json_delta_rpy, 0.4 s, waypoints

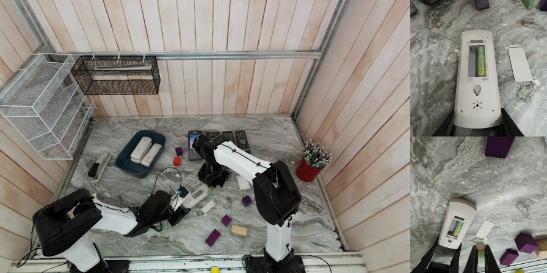R 275 -94 88, -6 6 -100, -46 -89 -3, 9. L 228 17 13, 48 -61 -63, -79 -61 0, 49. Camera -138 -68 891, 64 -1 -77, -2 -100 -1

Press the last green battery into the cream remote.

{"right": {"position": {"x": 11.9, "y": 50.5, "z": -1.6}, "rotation": {"roll": 1.9, "pitch": -3.6, "yaw": -19.2}, "grip": 0.02}, "left": {"position": {"x": 0.1, "y": -0.1, "z": 0.0}, "rotation": {"roll": -0.1, "pitch": 0.1, "yaw": 0.1}, "grip": 0.45}}
